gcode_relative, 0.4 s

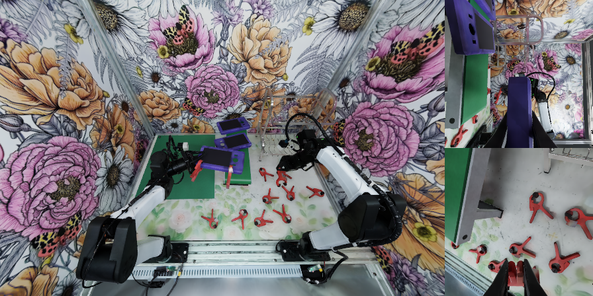R 322 -232 185, 20 39 -90, 30 -90 -32, 18. L 334 135 276, 47 -88 0, -1 0 100, 22. Camera -65 58 796, 65 -1 -76, -1 -100 0

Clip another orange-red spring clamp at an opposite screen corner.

T1 G91 G1 X38.7 Y40.9 Z31.8 A6.6 B-4.4 C-1.0 S0.0
T2 G91 G1 X0.0 Y0.0 Z0.0 A0.0 B0.0 C0.0 S0.0
